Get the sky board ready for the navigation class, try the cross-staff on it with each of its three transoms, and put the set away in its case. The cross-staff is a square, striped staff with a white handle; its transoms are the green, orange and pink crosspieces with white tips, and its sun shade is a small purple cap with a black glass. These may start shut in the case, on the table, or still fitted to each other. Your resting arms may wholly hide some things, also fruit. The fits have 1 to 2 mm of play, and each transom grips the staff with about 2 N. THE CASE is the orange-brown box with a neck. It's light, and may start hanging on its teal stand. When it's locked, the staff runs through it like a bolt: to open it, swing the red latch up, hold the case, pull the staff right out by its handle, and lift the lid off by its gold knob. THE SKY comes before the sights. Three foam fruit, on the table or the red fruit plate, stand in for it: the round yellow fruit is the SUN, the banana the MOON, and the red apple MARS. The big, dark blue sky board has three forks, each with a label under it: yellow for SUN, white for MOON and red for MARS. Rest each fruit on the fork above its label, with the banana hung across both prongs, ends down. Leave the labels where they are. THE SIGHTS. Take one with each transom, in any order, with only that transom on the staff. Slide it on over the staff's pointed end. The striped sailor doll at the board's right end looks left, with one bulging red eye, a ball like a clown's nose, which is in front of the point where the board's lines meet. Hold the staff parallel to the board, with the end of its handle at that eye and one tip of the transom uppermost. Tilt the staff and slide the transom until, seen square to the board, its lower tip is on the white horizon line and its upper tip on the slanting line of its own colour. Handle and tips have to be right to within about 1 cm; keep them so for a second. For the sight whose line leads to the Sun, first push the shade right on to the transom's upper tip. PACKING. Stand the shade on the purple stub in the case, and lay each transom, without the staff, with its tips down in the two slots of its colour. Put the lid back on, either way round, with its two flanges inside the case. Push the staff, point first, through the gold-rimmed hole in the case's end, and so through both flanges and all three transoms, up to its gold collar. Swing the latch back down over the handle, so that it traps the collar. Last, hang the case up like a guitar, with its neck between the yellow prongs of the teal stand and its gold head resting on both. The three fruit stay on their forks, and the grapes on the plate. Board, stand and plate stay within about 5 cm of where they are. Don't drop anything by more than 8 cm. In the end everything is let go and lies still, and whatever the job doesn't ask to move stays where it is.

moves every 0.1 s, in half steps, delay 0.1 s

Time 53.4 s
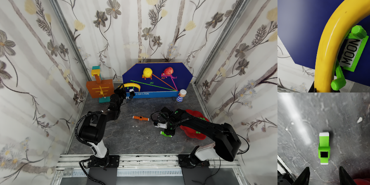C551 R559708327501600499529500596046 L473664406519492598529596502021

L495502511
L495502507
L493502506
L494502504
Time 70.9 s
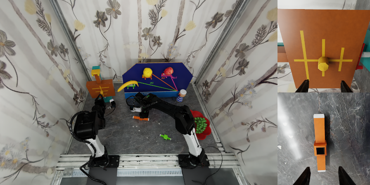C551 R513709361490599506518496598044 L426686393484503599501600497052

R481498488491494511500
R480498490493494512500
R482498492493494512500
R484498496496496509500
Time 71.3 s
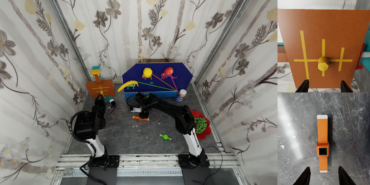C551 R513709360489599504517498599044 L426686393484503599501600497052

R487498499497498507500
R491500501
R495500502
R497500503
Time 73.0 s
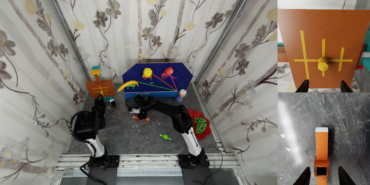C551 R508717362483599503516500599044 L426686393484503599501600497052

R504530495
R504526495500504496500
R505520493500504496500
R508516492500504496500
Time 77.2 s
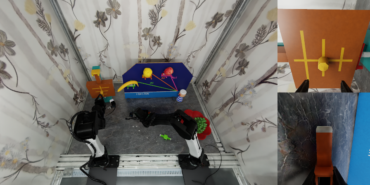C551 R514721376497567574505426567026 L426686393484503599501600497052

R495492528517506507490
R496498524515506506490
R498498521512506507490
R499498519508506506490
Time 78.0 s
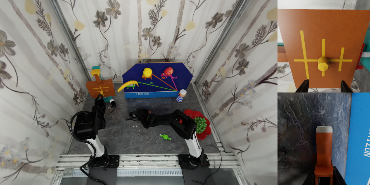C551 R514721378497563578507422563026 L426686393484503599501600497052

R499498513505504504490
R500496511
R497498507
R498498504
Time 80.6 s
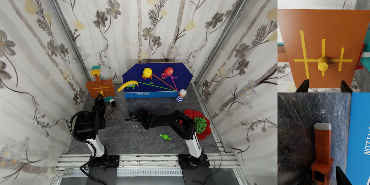C551 R514718373497563577508423563040 L426686393484503599501600497052

R540424421494490508500
R554452423489488506500
R542478442488490504500
R534482439485486505492
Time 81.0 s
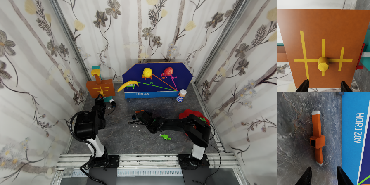C551 R520708364492565576508424565040 L426686393484503599501600497052

R533480431484484508492
R543476418484480508495
R530476433485482509500
R528478434485482509495
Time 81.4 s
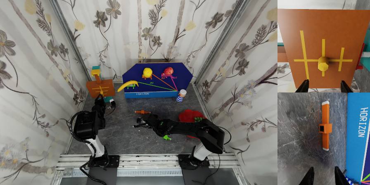C551 R527704355486569571507429571032 L426686393484503599501600497052

R532484429484480508495
R543486418482478506500
R534486430485480505500
R526488437486482503500
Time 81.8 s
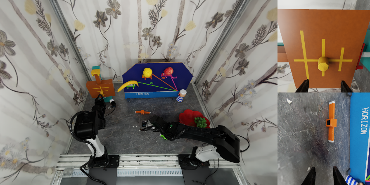C551 R533700346477573565506434575028 L426686393484503599501600497052

R524496443487484501500
R527502446487484499500
R525500452487486499500
R520500458489486500500
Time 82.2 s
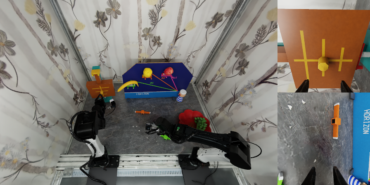C551 R537697338472575559503439579028 L426686393484503599501600497052

R515502463492488499500
R514504467492488499500
R512504470494488500500
R511504470494488500500
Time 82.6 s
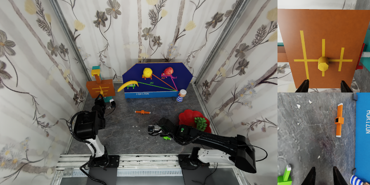C551 R539696335469577556502441581028 L426686393484503599501600497052

R512504470494490500500
R508504475496490498500
R506506481496492498500
R503506484497492497500
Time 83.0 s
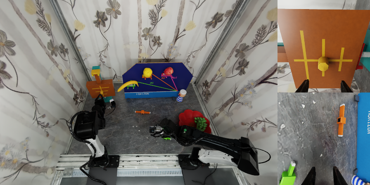C551 R541696333468577554501443582028 L426686393484503599501600497052

R501506487499492497500
R501504487498494499500
R498504488500494500500
R498504490
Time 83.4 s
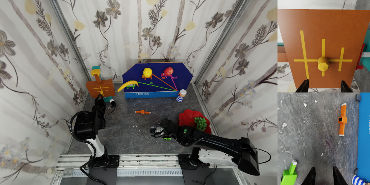C551 R541696332468578554500443582028 L426686393484503599501600497052

R499502493
hold
hold
hold
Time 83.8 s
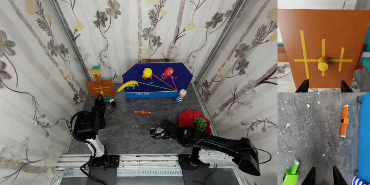C551 R541697331467578553498443582028 L426686393484503599501600497052

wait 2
L500500520502500501500
L500498537504502502500
L501496548506502502500
L504494536506502502500
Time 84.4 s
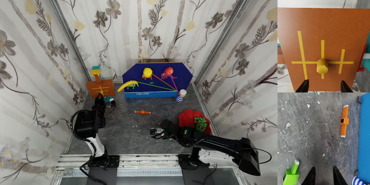C551 R541697331467578553498443582027 L425686396484502599501600498052

L504494528
L503492525
L504492526
L504494526
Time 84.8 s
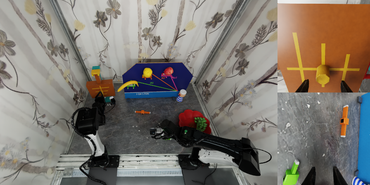C551 R541697331467578553498443582027 L424685401484500599500600500052

L506502522
L506506522
L506508522
L507508518
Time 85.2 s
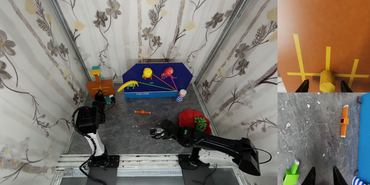C551 R541697331467578553498443582027 L424684404484499599500600501052

L509508515
L510510508
L510510506
L510508506
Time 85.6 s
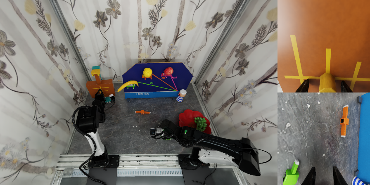C551 R541697331467578553498443582027 L423685405484499599500600501052

L510508506
L508506506
L503504503
hold
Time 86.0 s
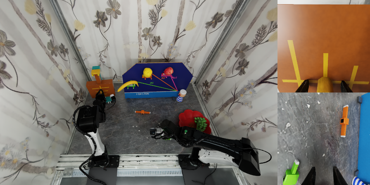C551 R541697331467578553498443582027 L425686406485500599500600500052

hold
hold
L500500500502500501460
L500500500502500501460
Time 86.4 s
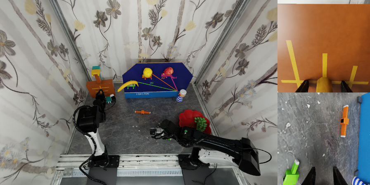C551 R541697331467578553498443582027 L425686406485500599500600500034

L500498500502500501466
L501502498500500500479
L501500498500500500479
L499500497500500500479
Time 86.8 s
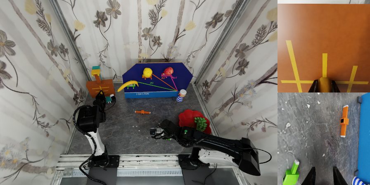C551 R541697331467578553498443582027 L425686406485500599500600500022

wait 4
L501486498
L501474498
L501462498
L501450498
L504452480
L505454461506500500490
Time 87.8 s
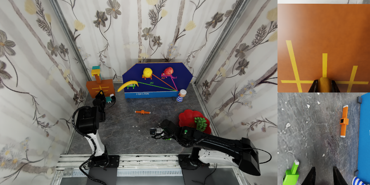C551 R541697331467578553498443582027 L425685406485504599500600496022

L509458443510500502490
L509458437510500502490
L508458434513500501490
L507460431513500501490
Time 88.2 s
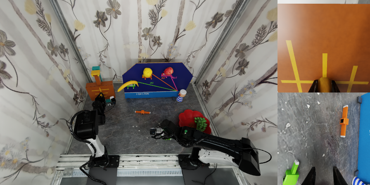C551 R541697331467578553498443582027 L426684397485506599501600494022

L500460422513500501490
L493460414513500501490
L494452411507494494490
L502446412501486487490
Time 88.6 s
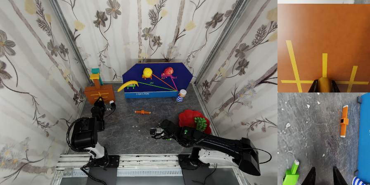C551 R541697331467578553498443582027 L427682384484505599500600495022

L506456433498486484490
L509454437494480478490
L517468433486478472490
L515482439483480473490
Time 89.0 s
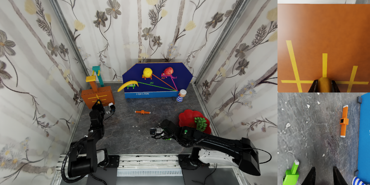C551 R541697331467578553498443582027 L429676374479509597506599492022

L513484434480474470490
L511490433475468466490
L519484430472464462490
L518472427478460460490
